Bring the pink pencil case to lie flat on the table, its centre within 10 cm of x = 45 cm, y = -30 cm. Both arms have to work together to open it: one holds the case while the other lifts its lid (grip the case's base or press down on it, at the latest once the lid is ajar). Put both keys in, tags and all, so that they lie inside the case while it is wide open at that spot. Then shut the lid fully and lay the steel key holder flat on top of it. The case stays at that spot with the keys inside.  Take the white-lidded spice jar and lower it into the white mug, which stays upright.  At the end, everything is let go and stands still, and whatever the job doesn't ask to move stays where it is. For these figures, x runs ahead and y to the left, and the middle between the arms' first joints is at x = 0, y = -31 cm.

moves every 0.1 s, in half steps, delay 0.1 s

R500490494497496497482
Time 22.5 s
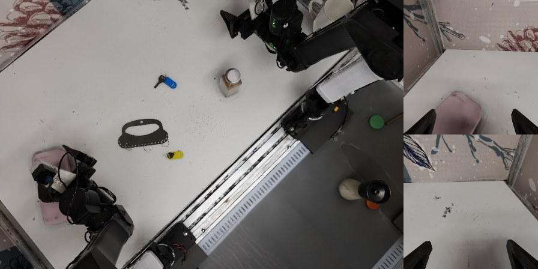C581 R526665373443525578580498560093 L401668262423522561562500578093

R500482489496494496482
R496470480494490495490
R492464476493486493500
R489472471490484491500
R489478465488482489500
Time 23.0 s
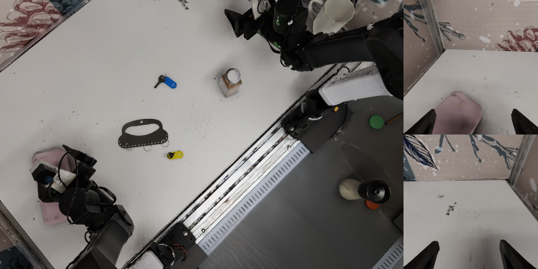C581 R527660369440530574577497563076 L401668262424522561562500578093

R488482451484478485500
R487482437481474482500
R484478423479470478500
R486480414478468477500
R489492403473466470500
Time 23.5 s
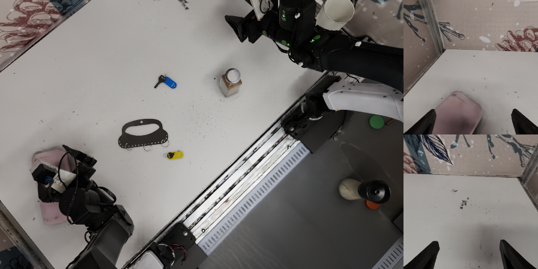C581 R524654359434539564568497573076 L401668262424522561562500578093

R492498393472464466500
R495500378471460460500
R498500366471458457500
R504508357474456454500
R508516355477458451500
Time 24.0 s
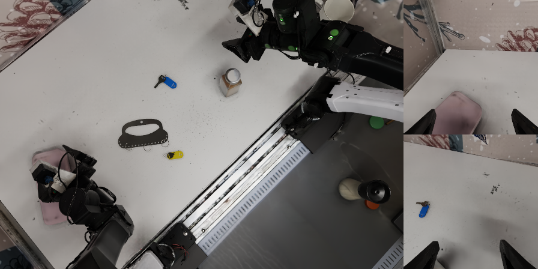C581 R519651336430561537545497589076 L401668262424522561562500578093

R515530386483472460500
R520538418487486469500
R521532462493500480500
R516518488497506489500
R511510500498506493500
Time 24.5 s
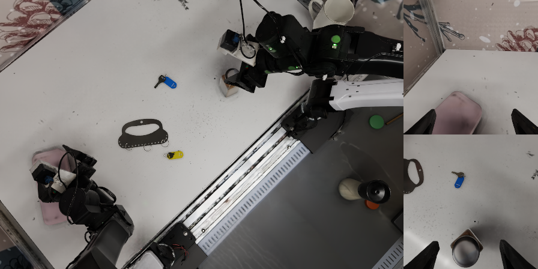C581 R519655320436574522529497596076 L401668262424522561562500578093

R509506502498506496500
R507506501
R506504500
R503502497
hold
